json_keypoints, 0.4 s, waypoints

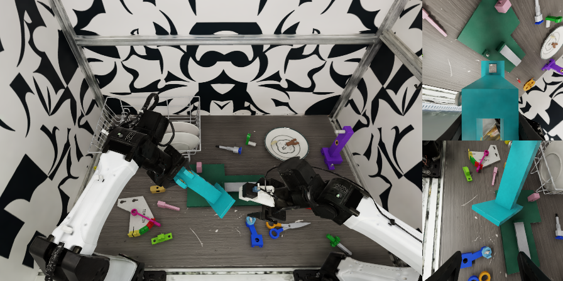R 168 -57 236, 23 65 -73, 97 -11 21, 64. L 244 149 270, 17 -46 -87, 64 -62 45, 46. Camera -125 73 887, 63 -2 -78, -1 -100 1
{"right": {"points": [140.8, -134.3, 323.7, 126.9, -52.3, 227.4, 208.9, -61.4, 244.8]}, "left": {"points": [223.2, 204.5, 374.5, 264.8, 128.6, 285.0, 222.6, 169.6, 255.0]}}

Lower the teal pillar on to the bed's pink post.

{"right": {"points": [135.7, -150.5, 345.3, 122.9, -62.9, 254.0, 204.1, -70.4, 274.2]}, "left": {"points": [253.3, 181.9, 387.2, 297.5, 137.1, 281.7, 275.6, 181.8, 266.4]}}
